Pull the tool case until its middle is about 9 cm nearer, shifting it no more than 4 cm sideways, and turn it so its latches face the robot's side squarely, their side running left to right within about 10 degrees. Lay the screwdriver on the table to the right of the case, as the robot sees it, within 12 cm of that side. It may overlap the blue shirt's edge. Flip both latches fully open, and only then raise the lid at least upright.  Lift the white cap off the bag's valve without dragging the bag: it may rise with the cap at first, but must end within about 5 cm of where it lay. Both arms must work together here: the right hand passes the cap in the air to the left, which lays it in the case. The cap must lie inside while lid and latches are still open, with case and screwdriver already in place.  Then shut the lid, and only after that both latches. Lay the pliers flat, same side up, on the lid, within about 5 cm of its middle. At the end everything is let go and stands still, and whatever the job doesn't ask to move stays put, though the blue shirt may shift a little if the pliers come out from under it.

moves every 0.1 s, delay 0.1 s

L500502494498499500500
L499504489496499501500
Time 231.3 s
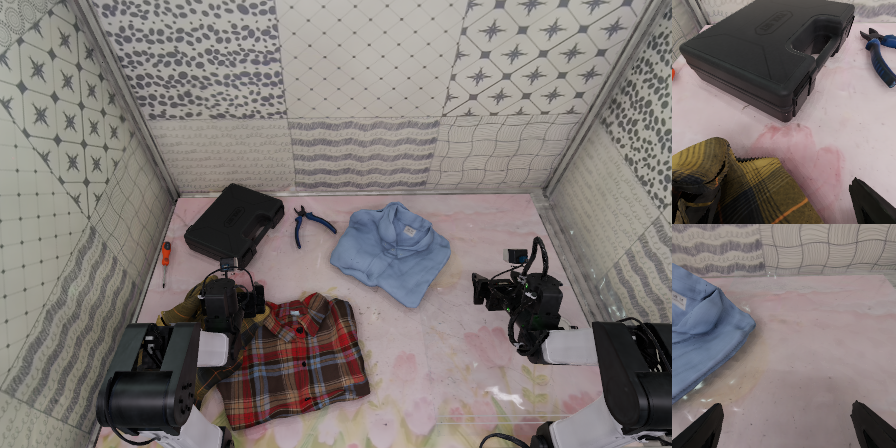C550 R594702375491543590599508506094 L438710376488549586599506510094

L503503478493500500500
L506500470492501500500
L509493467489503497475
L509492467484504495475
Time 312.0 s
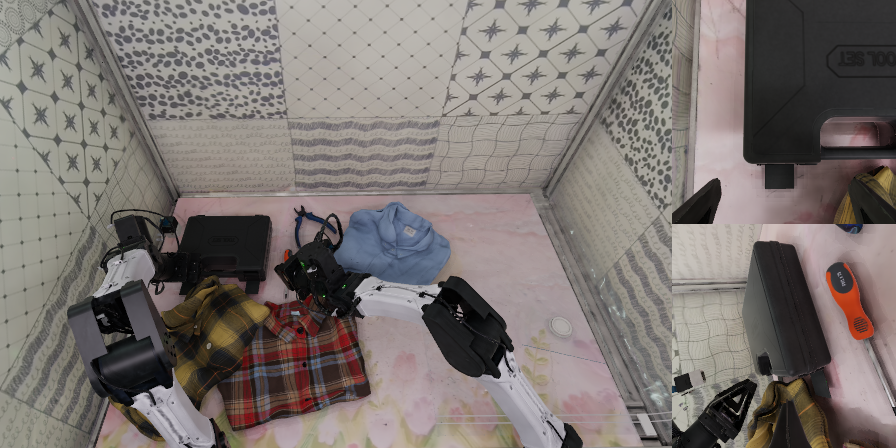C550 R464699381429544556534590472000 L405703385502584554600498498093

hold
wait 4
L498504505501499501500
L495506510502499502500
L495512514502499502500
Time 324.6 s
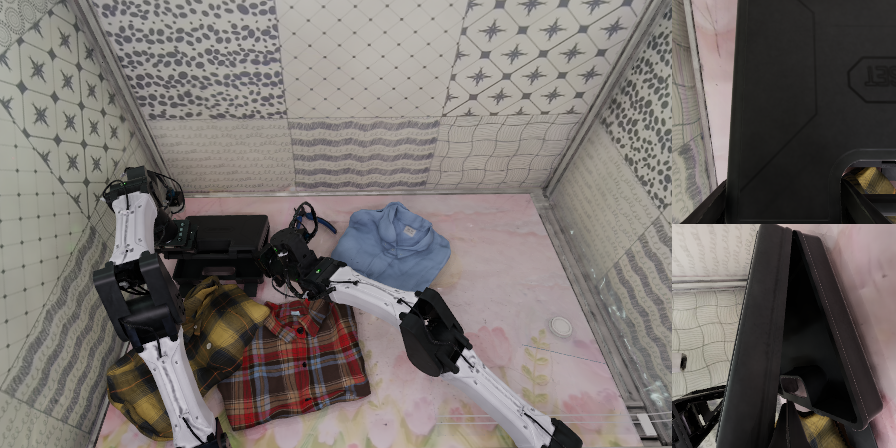C550 R449700390429545554535589471000 L403697393500597523600500500075

R495509498
R496509498
R497508498
R499507499
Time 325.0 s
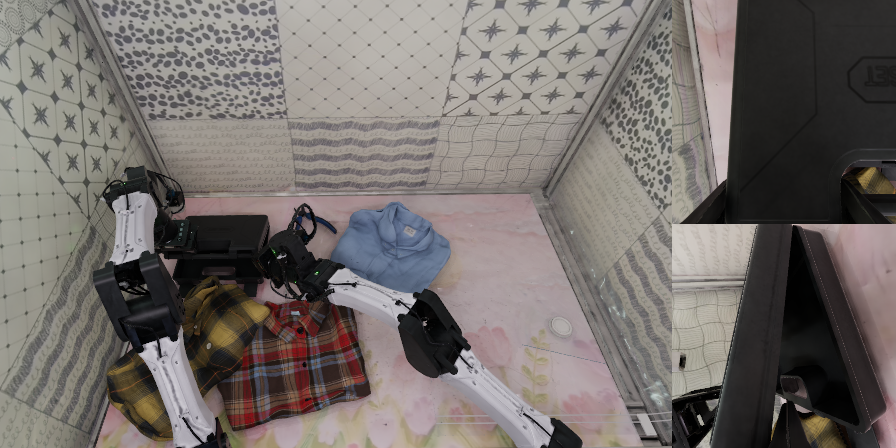C550 R448701390429544555534590472000 L403697393500597523600500500075

R501506501
R502505502
R502505501
R502504501
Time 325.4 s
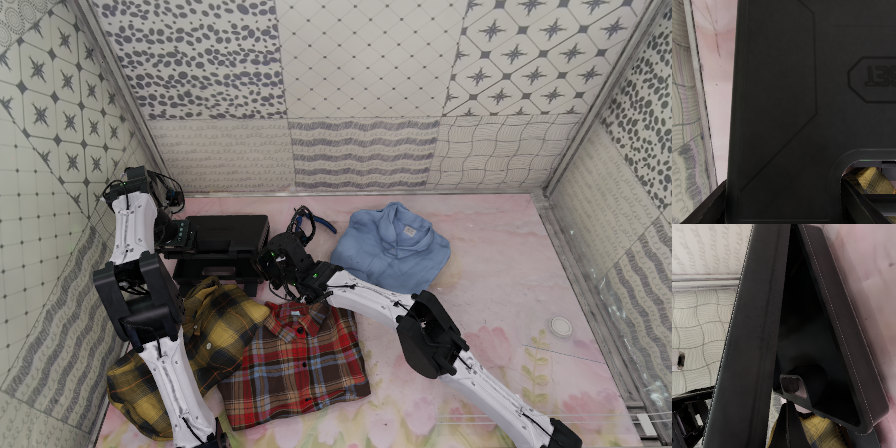C550 R448702389429544555534590472000 L403697393500597523600500500075

R502503501
R502502501
R502502501
R502502501
R502503500
R502502500
R502502501
R502502500
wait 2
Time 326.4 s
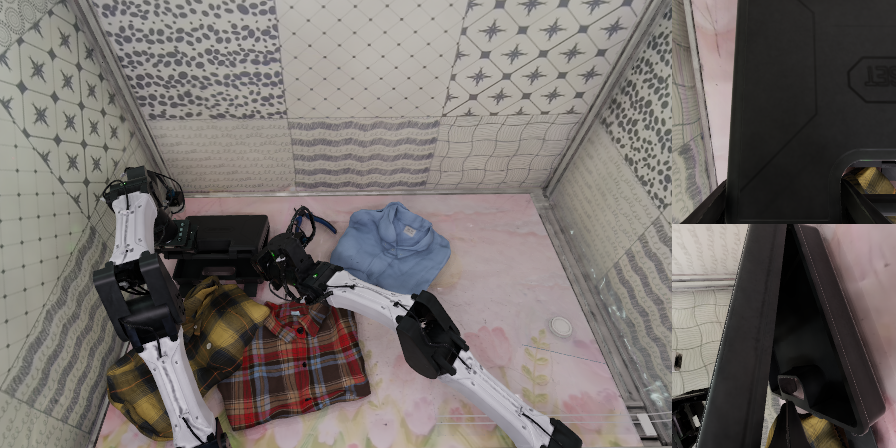C550 R448702389429544555534590471000 L403697393500597523600500500075

hold
L500501500499500500519
L500501500499500500519
L498501501500500501512
R499497500 L495504501
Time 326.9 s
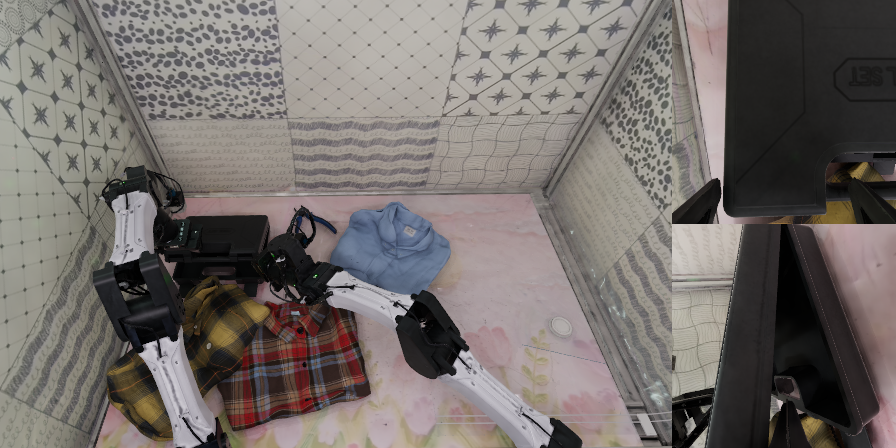C550 R448704389430546555535589471000 L405696393503597522600497499093

R499494501 L494504501500499503500
R499494501 L494504501499499503500
R499494501 L495504500
R499494501 L496504500
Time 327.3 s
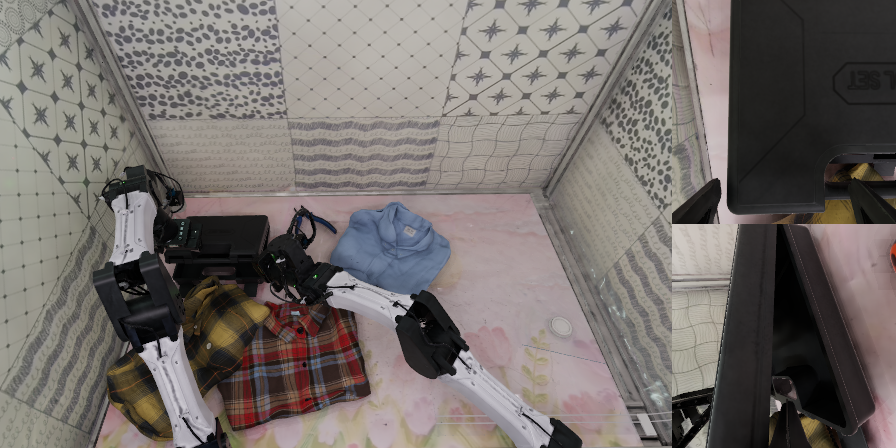C550 R448704389430546555535589470000 L405696393503597523600497499093

R499494501 L497504500
R499494501 L498504500
R499494501 L499504501
R499494501 L500504500
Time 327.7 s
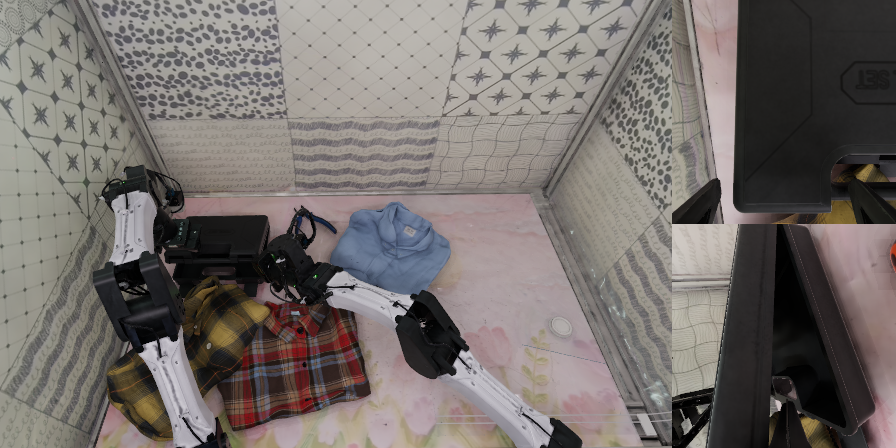C550 R448704389430546555535589470000 L404696393501597523600499500093

R499495501 L500504500
R499495501 L500504500
R499495501 L500503500
R498495501 L501502500
R498495500
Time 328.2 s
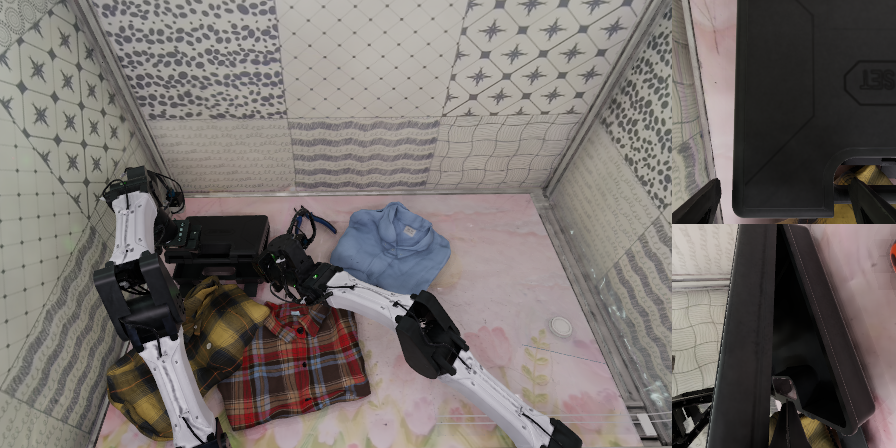C550 R448704389430546555535589470000 L403697393501598522600499500093

R499495500
R499495501
R499495501
R499495501
R499495501
R499495501
R499495501
R499496500
R499497500
